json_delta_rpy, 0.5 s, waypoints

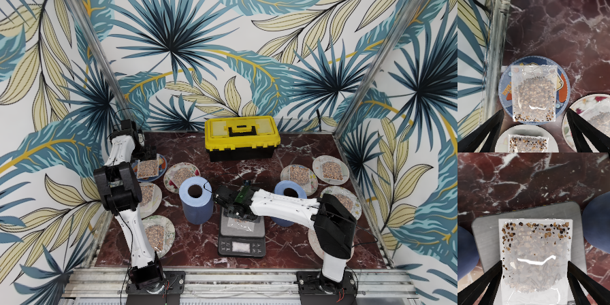R 237 -9 71, 32 -8 -94, -19 -98 1, 93. L 493 448 83, 31 6 -95, 19 -98 0, 93. Camera -97 54 880, 62 -1 -78, 0 -100 1

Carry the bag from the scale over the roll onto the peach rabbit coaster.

{"right": {"position": {"x": -0.2, "y": -1.8, "z": -6.7}, "rotation": {"roll": -0.4, "pitch": 0.2, "yaw": -0.3}, "grip": 1.00}, "left": {"position": {"x": 0.3, "y": 0.1, "z": 0.1}, "grip": 1.00}}
